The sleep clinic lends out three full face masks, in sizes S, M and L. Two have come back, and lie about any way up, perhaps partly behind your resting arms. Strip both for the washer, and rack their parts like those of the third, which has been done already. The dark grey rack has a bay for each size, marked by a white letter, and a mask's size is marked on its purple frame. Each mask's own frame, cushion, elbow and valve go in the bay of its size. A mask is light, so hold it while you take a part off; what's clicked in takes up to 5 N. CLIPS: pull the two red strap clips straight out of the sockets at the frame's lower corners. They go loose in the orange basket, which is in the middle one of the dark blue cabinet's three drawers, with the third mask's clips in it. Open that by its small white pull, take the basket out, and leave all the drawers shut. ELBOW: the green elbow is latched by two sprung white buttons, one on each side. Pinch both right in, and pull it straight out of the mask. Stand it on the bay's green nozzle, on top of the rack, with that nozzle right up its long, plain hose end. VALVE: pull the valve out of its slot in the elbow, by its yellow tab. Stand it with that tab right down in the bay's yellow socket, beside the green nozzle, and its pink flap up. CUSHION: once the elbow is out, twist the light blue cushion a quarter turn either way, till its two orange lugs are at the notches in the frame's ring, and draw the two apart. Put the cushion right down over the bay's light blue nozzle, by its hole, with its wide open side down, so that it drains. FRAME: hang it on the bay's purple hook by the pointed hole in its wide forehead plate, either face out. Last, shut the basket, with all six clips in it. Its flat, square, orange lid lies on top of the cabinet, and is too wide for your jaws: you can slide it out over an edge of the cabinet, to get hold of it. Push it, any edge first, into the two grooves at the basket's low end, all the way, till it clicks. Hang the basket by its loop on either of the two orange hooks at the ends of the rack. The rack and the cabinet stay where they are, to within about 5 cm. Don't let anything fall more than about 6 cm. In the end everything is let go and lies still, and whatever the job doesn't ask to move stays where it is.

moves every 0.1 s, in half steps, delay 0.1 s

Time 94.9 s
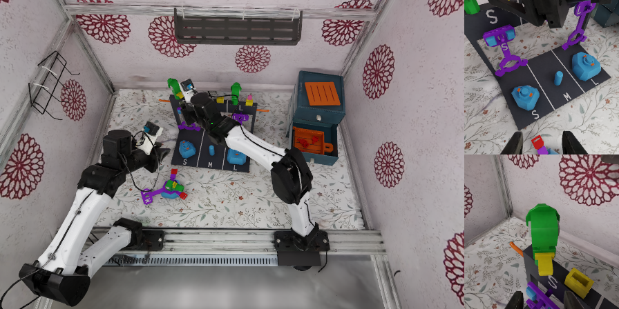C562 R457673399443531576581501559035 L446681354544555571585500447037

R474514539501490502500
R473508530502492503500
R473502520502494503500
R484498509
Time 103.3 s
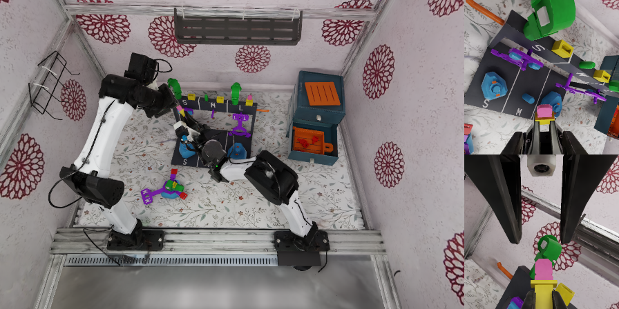C562 R457675385450468580582454533014 L452666386528583548582453532036

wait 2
L509510518503498498494
L515518534505494496494
L518534534500496497500
L518544531499496498500
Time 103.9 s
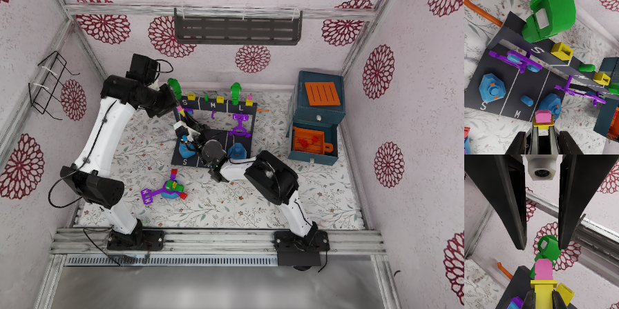C562 R457675385450468580582454533014 L453668388528582550582452533031

L512540523
L509530518
L505514516
L504510515
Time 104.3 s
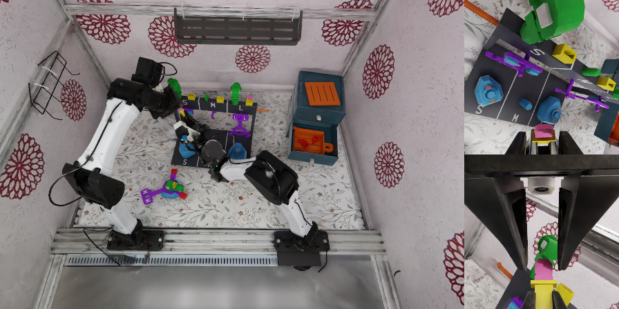C562 R457675385450468580582454533014 L454671389528582550581452534031

L503512510
L503514510
L502514509
L503512508
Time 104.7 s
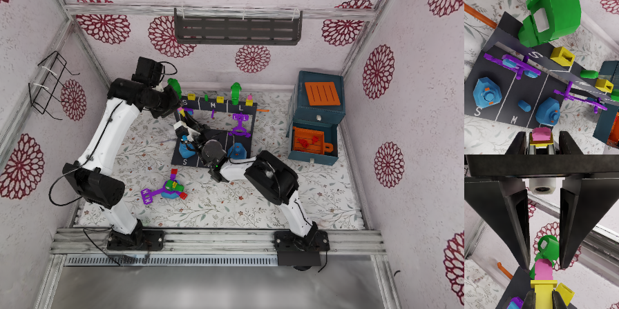C562 R457675385450468580582454533014 L454672390528582550581452534031

L501508504498500501469
L501502502498500501469
L500498500500500500486
L500498500500500500486
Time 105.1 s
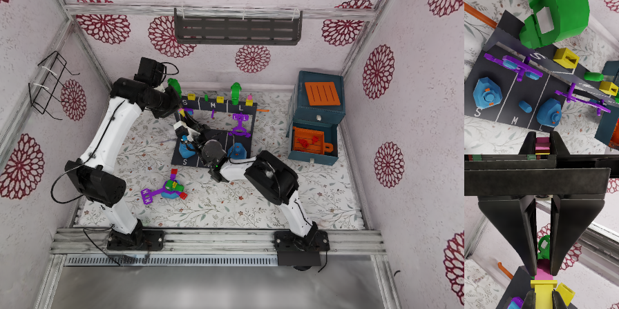C562 R457675385450468580582454533014 L455673391528583549581452534015

L500496500500500500486
hold
hold
hold
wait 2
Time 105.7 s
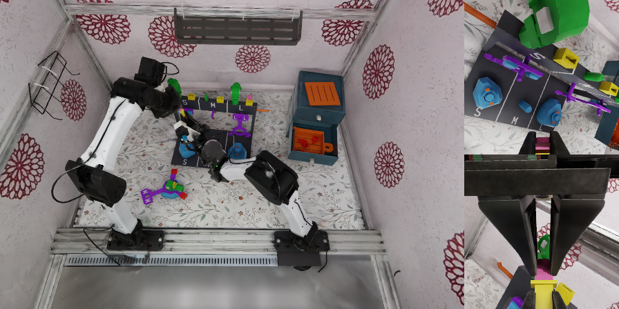C562 R457675385450468580583454533014 L455673391528583549581453535015

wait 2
R504494499502500503519 L494476532529506516490
R507486500505502506519 L490454567555512531490
R522504486499504506516 L493438585576514546490
R537522473494506505500 L500434580584516552490
R540558436477504499500 L530420567588518554490
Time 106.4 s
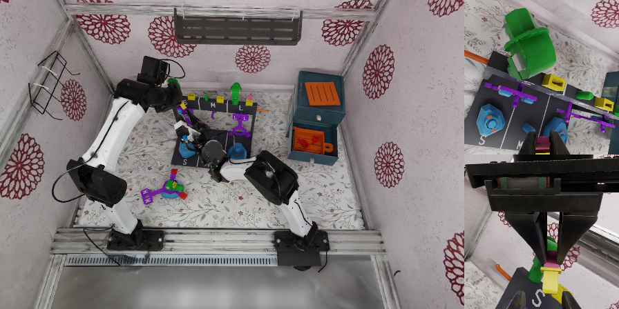C562 R458676384451467581583455533031 L455670399520575563588458521015

R537574405466502498500 L558402564593522555490
R525552389466496501500 L546416565587518553490
R515538392465494503500 L520442565577510553490
R514540425466496501505 L492476553558502541490
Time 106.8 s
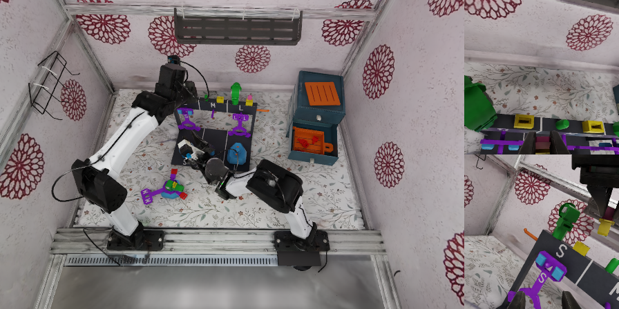C562 R461689369447483583580456542031 L465664408514552585598480496015

R513554450464498499505 L481492542547498533490
R512574449457494492500 L487508522530500520490
R511592434450488490500 L490520510520500513490
R511590417447484489500 L492504503515500506490
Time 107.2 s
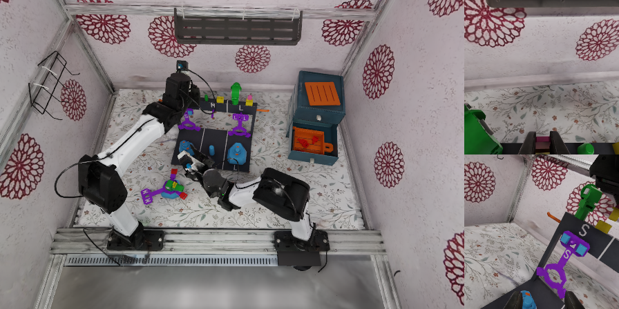C562 R461696358443498582577463552036 L464670413507540591600497493015

R506580404450480493500 L493490500512500503490
R506572418452482493506 L493484498508500501490
R510568436458486494506 L494486495507500502490
R514572438455488493500 L494486495506500501490
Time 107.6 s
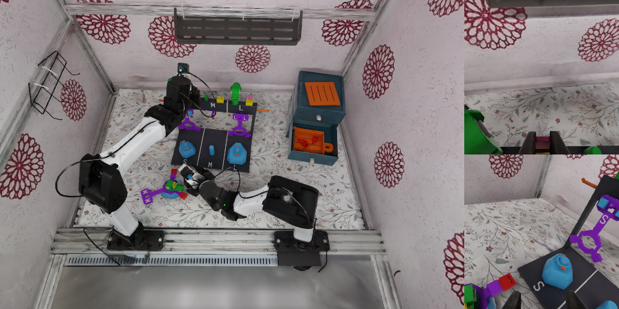C562 R460707345436519575570474567040 L463671414506537592600499493015

R516578428450486493500 L494486495506500501490
R518580404447482492500 L495488496506500501490
R519578388444480492500 L496488495
R522566399452484493500 L498490497
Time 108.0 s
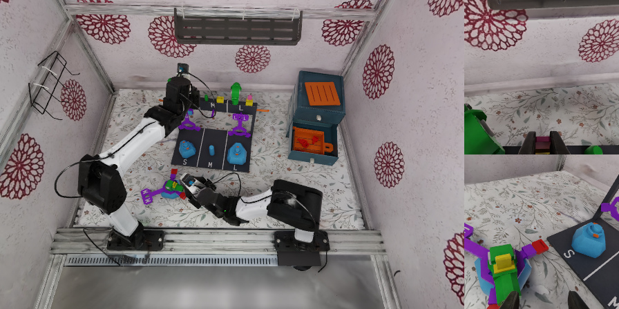C562 R461717334432537563564487576042 L463670414506536593600500493015

R521556417462488493500 L499494498
R520536453475494496500
R518520477485498496500
R516508491492500499500 L500504500
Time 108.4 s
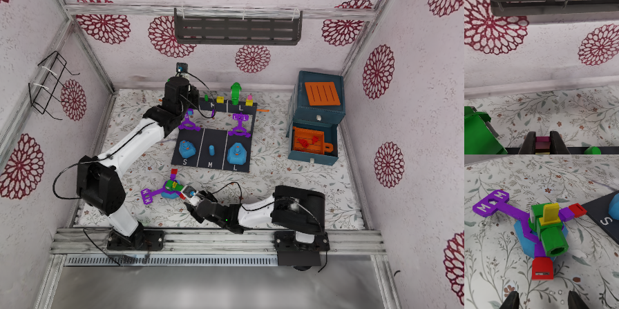C562 R462724323429548552558499581042 L463669413506535594600500493015

R514502495
R512500496
R512498496
R510500497
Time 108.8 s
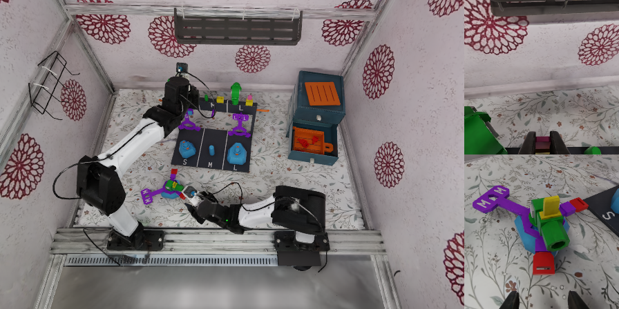C562 R463725322430550551559500581042 L463669413506535594600500493015

R506500498
R504502499
hold
hold
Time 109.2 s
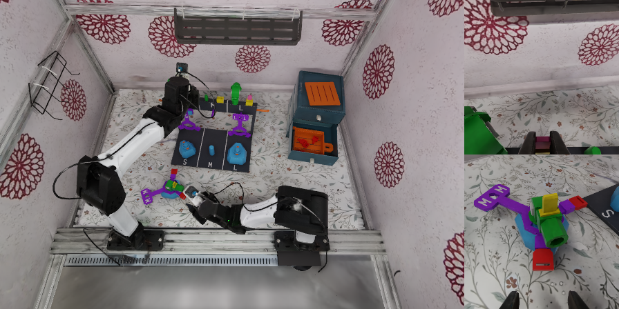C562 R464725322430550550558501581042 L463669413506535594600500493015

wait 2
L498508501502500499490
L497514502
L497516502
L498510504
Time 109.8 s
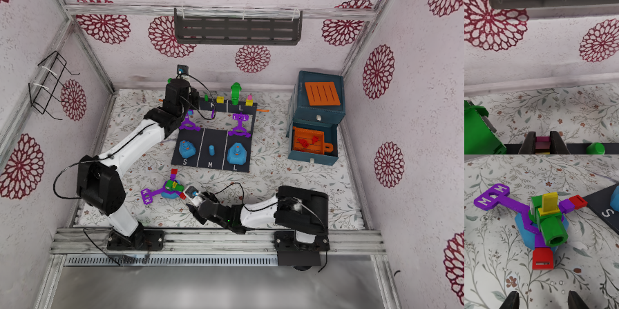C562 R464725322430550550558501581042 L463671413506535593600500493015

L497516502
L496524501500500500490
L497516500
L497506500
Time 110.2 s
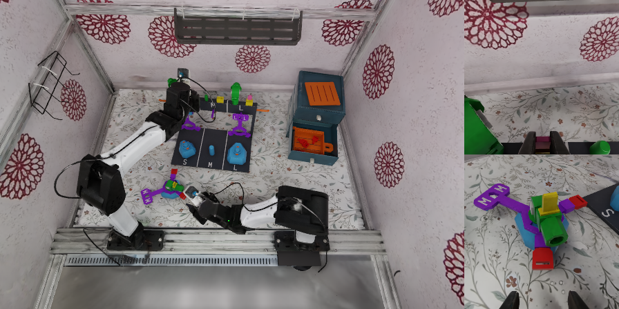C562 R464725322430550550558501581042 L463674413506534594600500494015

L497502500
hold
hold
L496502501
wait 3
R484508509498498501500 L496506498497500500514
R469514518 L495510496494498502513
R453526527 L496496481496500501511
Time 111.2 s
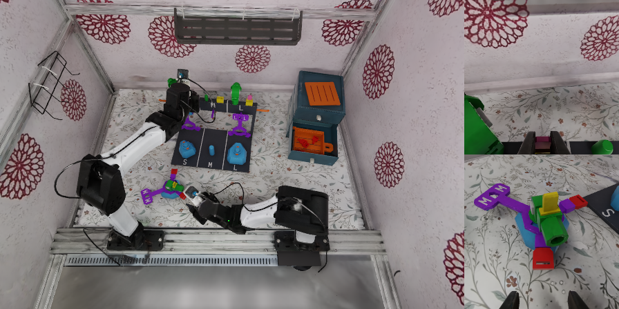C562 R463725321429550550558501581042 L462675413506535594600500494021

R442534536 L498478467
R445534536 L499458458
R448530531 L503446458505500496500
R461516521 L506462471
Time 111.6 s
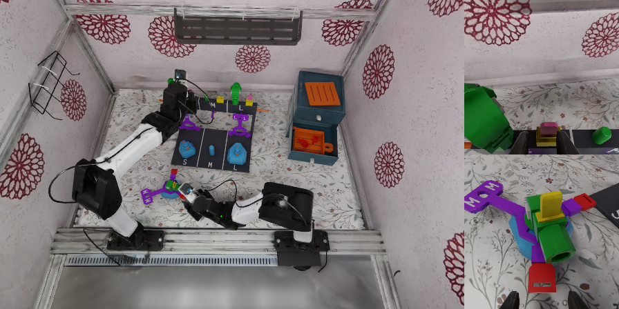C562 R458731326430552549559502581042 L460672409506536593600501494026

R471508514 L508484484
R480502507 L508502494
R482502506 L508506497
R483504508 L508506497
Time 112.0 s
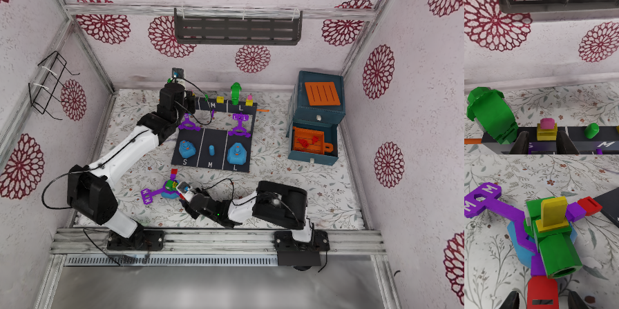C562 R455732327429551549558502581042 L460668407506534594600500494026

R485504506 L508504497
R488506507 L507504500
R494504505 L506502501
R497502502502502499460
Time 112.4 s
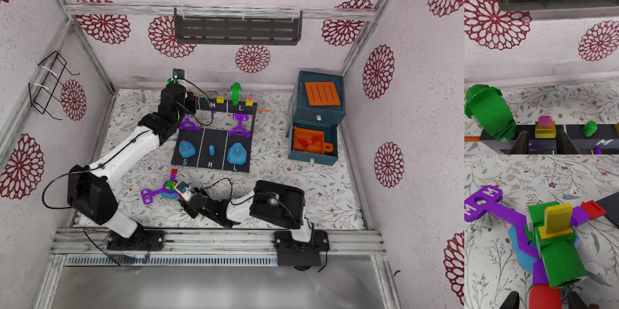C562 R454732328429551549557502582042 L461669406506535594600500494026

R498500501502502499460
R500500500502502499479
R502502499502502499478
R502500499502502499478
R507486500499502496490
R513470500497502490490
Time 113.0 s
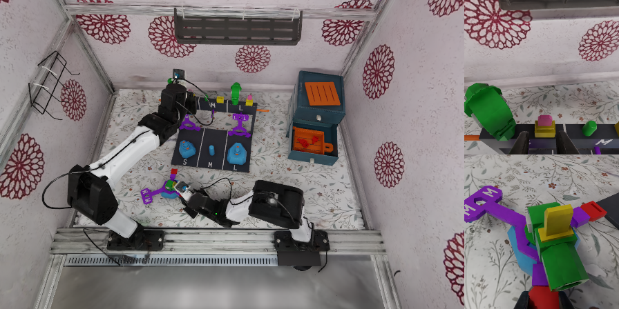C562 R453732328429550549558502582023 L461669406505535594600500494026

R508440501499502496490
R503412500501500502490 L501496502
R500422500502500506490 L500494500
R493432500503500510490 L500496500
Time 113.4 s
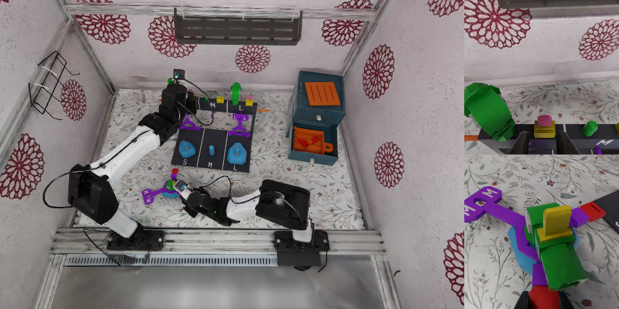C562 R455729328432555548558500582023 L461669406505535593600500494026

R491446502504500512490
R491454502503500510490
R490450503502500513490
R490448503504500515490
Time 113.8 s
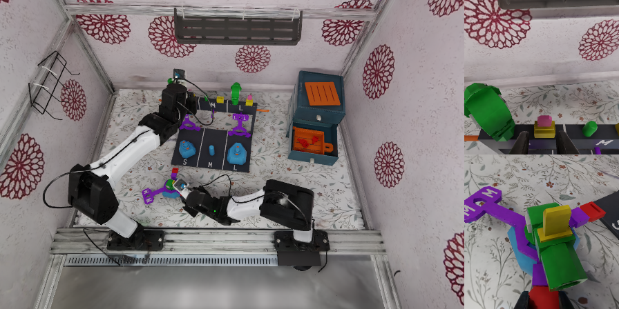C562 R455728328433556548558499582023 L461669407505535594600500494026

R487450502504500515490
R487458502502500513490
R491476502502500509490
R494490502
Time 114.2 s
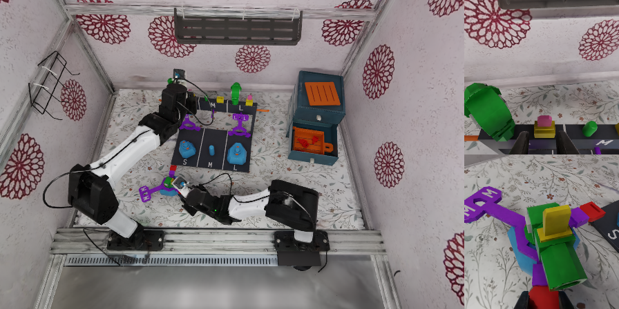C562 R454722328430552549558501582023 L461669407505535594600500494026

hold
hold
hold
hold
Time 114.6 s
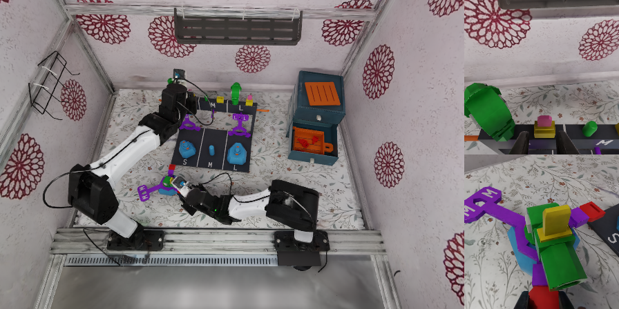C562 R453721328429551549558501582023 L461669407505535594600500494026

hold
R502504499
R503504500
R503504500
R503504500 L507490490506512488508
R503504500 L512482479512522479508
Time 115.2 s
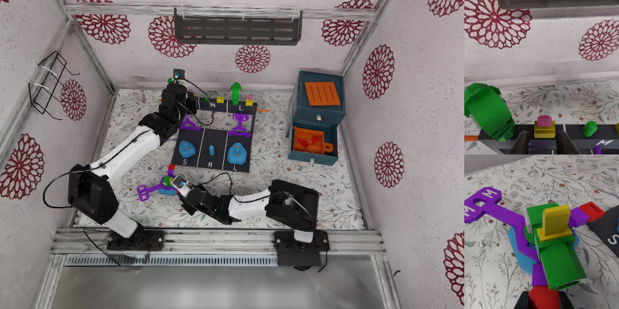C562 R453721328429550549557502582023 L461669407506535594600500494028

R502504499 L505490454514530472512
R502504499 L491494434513532468508
R502504499 L476504428513530468500
R503504500 L475510429512530469500
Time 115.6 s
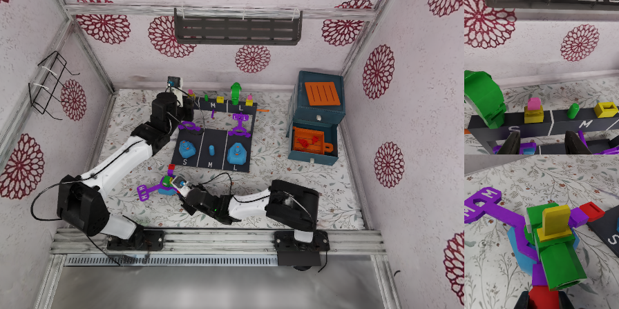C562 R453721328429550549557502582023 L461669399521529593598489482041

R500506497497500500490 L481516442508526474500
R501506494496500501490 L489518456505522479500
R523504498488500501490 L509502468508522481515
R547500500481502504490 L521490475510524480515
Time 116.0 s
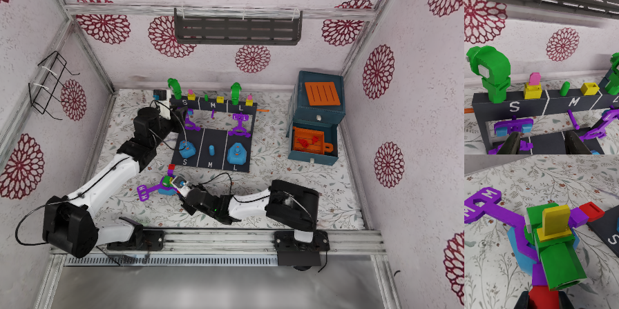C562 R453721328429551549557502582023 L457671390534523591593479471045

R586490508472506509490 L514494465511528477508
R611478515465510513490 L503500453510530473500
R624476520455514521490 L485520449505524474500
R627482520447514527490 L483528453502522476500
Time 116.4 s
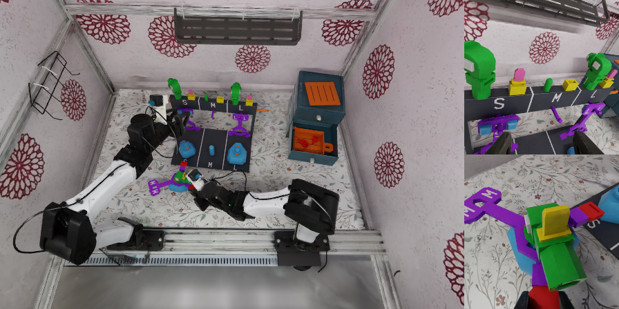C562 R467717332428551547561515578023 L458672385546515588587471460056

R617488527438518534490 L499506461505522476515
R607488530430518540490 L513484468508526477515
R574476532426516548490 L517470455512532469508
R547466527425510556490 L509472441513538460500
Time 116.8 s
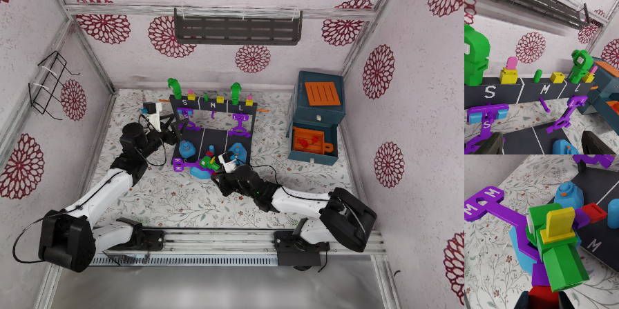C562 R488710343425547547566546559023 L458672380555508583579463451070

R510454520424498559490 L485502426505536456509
R486440515425490563490 L474520417499536456509
R458426517434480562490 L474530427497528465511
R437416519441476561490 L481528442495522474507
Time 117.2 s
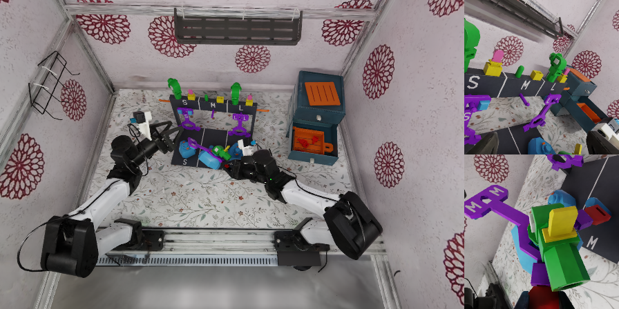C562 R494704351417539540553579531023 L454674372565496576563448442080

R436432515454474549490 L496510461498516484500
R446452508463476537490 L498502474500510490500
R464472499477480522490 L500500483501506494500
R478484494485486514490 L498506487
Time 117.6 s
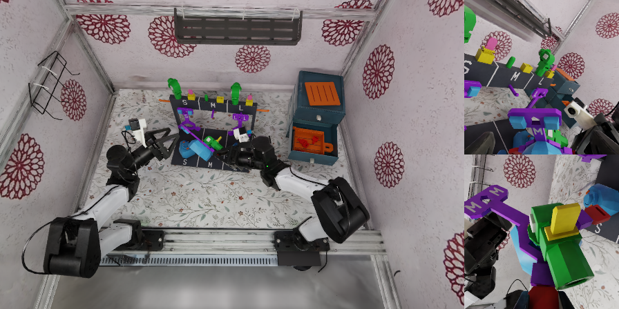C562 R487695356407526527531594514023 L453675367570490571554443439085

R487490492493490508490 L496514491
R489494496495492504490 L496516491
R490498497498492501490 L495514494
R490500497498492501490 L498506497
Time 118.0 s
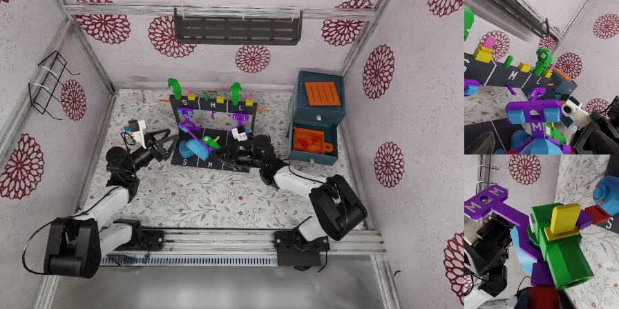C562 R486694356406524524527596511023 L452676366570490570553442438085

R493502498498494501490
R496504498
hold
hold
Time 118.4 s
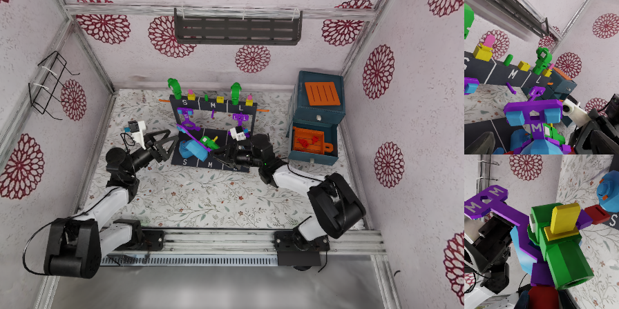C562 R485694355405523521526596511023 L452676365570490570553442438085

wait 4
L507500512498498497500
L515496524498496494500
L528500534494498492500
L537496540494500492500
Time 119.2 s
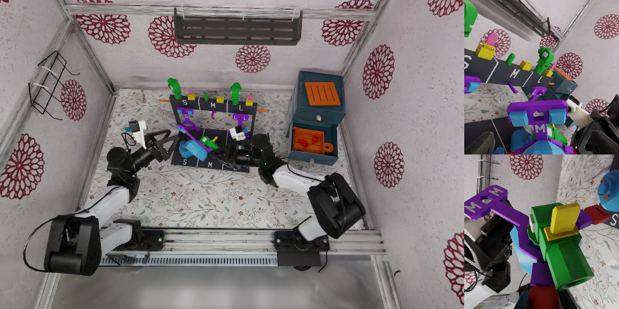C562 R484694355405523521526596511023 L453678367570491571553440440085

L537486540497500492500
L533480538500500493500
L522480526502498493500
L513480518
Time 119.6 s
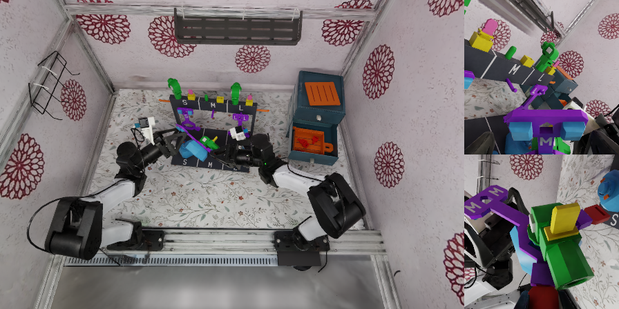C562 R485694355405523521526596511023 L458680371571493570550435442085

L507480512
L506480511
L507482510
L507482510
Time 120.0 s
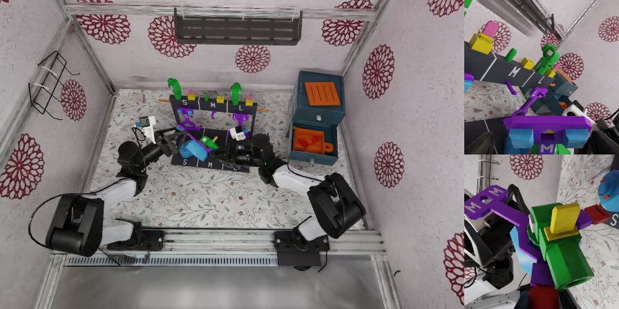C562 R485694355405523521526596511023 L459680372570492571550435443085

L506484508
L504490505
L501498502501500502460
L500502500498500501460
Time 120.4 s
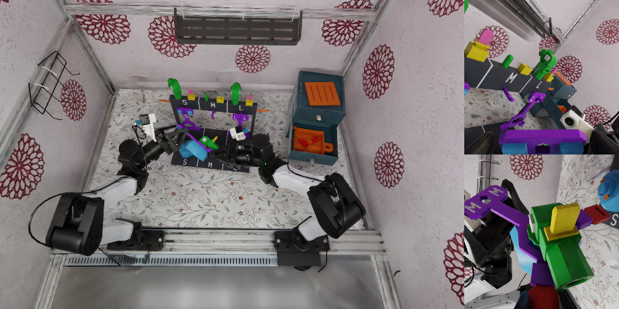C562 R485694355405523521526596511023 L459677373570490571550436442076

L500502500498500501460
L500502500498500501460
L502502499498500501460
L502502499498500501460
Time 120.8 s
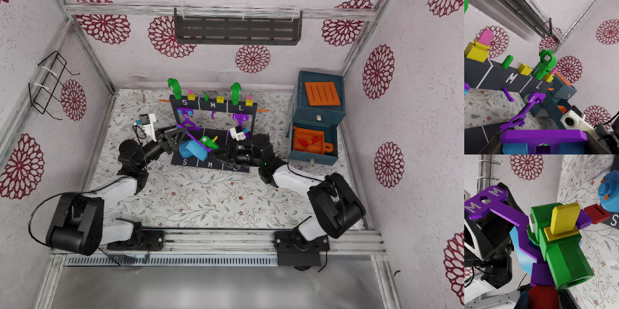C562 R485694355405523521526596511023 L459677373570490571550436442063

R498502491500494500490 L481502514502488503490
R497502480498490501490 L461504529505474506490
R497502475497488500490 L452504536505468506490
R496504468496486501490 L445504541506464508490
R507502462496486501490 L445504541506464508490
R515502456494486499490 L447504539506464508490
R525496449496486501490 L447504539506464508490
R534492442497488500490 L447504539506464508490
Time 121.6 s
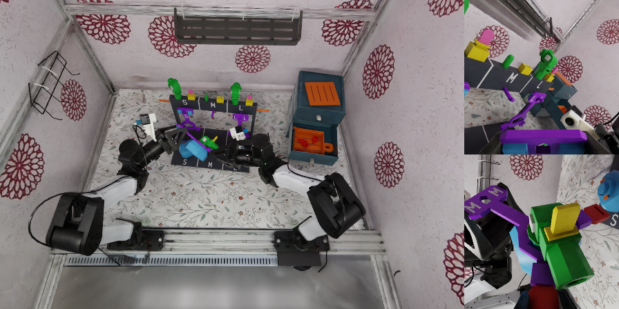C562 R485694355405523521526596511023 L459678374569490571550436442063

R527494443498486501490 L450504537505468506490
R515508454496488498490 L468500521505482504490
R511538467487492492490 L486492508506494501490
R510552473484494489490 L499488498
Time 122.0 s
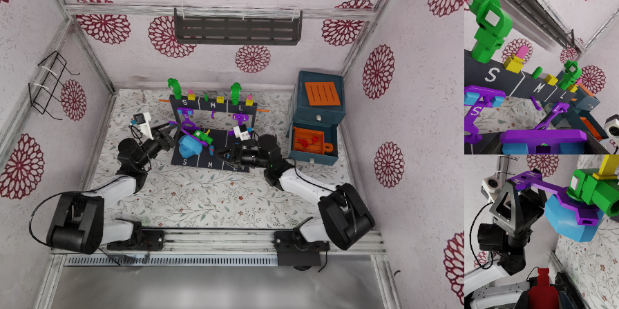C562 R488686351403517519520596517023 L452680379558493581562438451063

R509548476484494489490 L504486495506504498490
R509548476484496489490 L505486494505504496490
R507540480486496491490 L505486494505504496490
R505528486490498493490 L505488494
